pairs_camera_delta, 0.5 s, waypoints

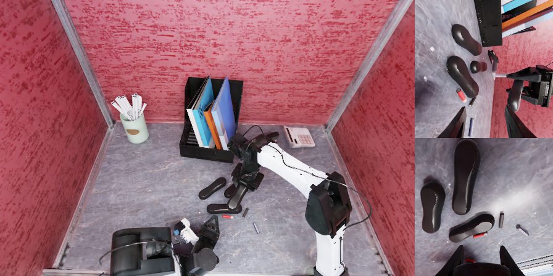R 137 189 879, -7 68 73, 85 42 -31, 44. L 21 305 830, 35 -55 75, 20 -74 -64, 50. Camera 910, 1 -65 -76

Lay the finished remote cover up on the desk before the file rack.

R: position x=-12 y=+55 z=-8 rotation rx=-1.8 ry=+2.4 rz=+1.4 grip=-44 | L: position x=-36 y=-70 z=+14 rotation rx=+3.1 ry=-1.8 rz=-14.5 grip=-1
